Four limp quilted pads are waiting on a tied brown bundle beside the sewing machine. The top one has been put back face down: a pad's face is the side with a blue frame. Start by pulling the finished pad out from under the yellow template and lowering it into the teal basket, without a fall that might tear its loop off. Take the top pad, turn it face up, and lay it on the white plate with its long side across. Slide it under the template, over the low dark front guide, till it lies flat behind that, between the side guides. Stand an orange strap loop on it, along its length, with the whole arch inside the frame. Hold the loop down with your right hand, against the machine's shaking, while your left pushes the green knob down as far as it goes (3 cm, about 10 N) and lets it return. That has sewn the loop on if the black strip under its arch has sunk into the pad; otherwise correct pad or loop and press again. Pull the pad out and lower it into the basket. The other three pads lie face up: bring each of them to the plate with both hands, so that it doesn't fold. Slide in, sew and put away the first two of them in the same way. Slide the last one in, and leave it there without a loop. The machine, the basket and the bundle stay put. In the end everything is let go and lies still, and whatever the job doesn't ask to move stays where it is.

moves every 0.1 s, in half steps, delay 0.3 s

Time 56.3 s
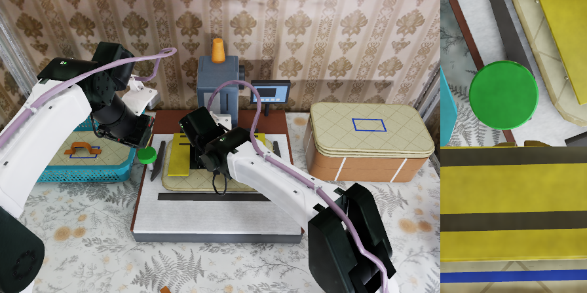C549 R496654379503576565600500497078 L453627367515593534593498464000

R526368401514500503500
R551374411515494495500
R571386432517488489500
R600406465517476479500
R622420488515464469500
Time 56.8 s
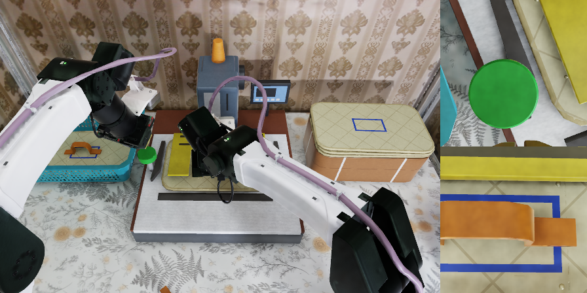C549 R499645366503579562600496500078 L453627367515593533593498464000

R635422510519458463500 L542508497511490498520
R635420518519452463500 L584516492519480496520
R623420519519444463500 L621518492530472494533
R613422519519440463500 L635508510541466491521
R610430529517436461493 L627502527550458489531
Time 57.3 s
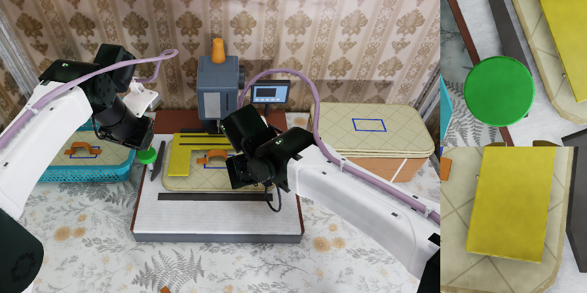C549 R522637358508579561596478516078 L455629365514593533594498466013

R609436537517436459493 L615502534550452489520
R605444552517434459486 L613500534552450487531
R601448560518432457486 L616502532550450487521
R598450567518432455486 L575512533537460490511
R596452575518430455486 L532524538524470495500
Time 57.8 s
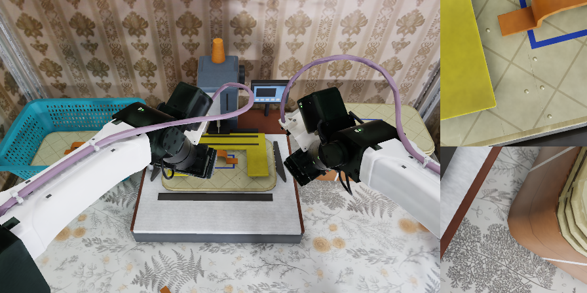C549 R549632362509578562579456544070 L483634358509587549598501479064

R592456584519430453486 L501520539515480497500
R594458593519430453486 L488514542512484501500
R594458593519430451486 L492518535508488502500
R596454591518430449486 L493520529506490501500
R558452568519446463486 L496518526504494501500
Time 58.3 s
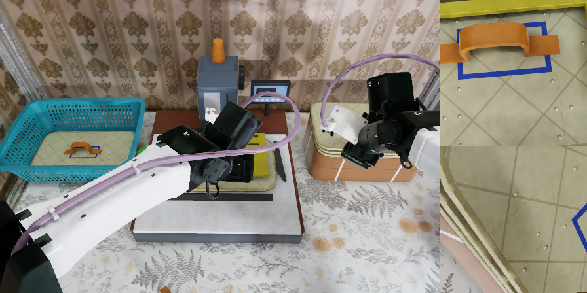C549 R575632373508577563546441567043 L497633358506577564600498492080

R519454545517462477486 L498510518
R489458522517474489486 L502502509
R479458522517482496488 L503498503
R481458520517488498491 L504498499
R485458521517492498494
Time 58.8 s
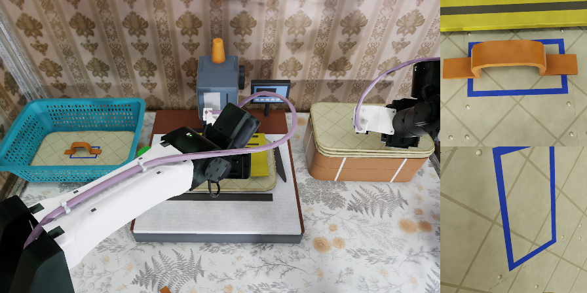C549 R592632383507576565512435575016 L495636362502575566600499497080

R485460519516494500500
R488462516515496499500
R492468510510498500500
R495474505508500500500
R500480500
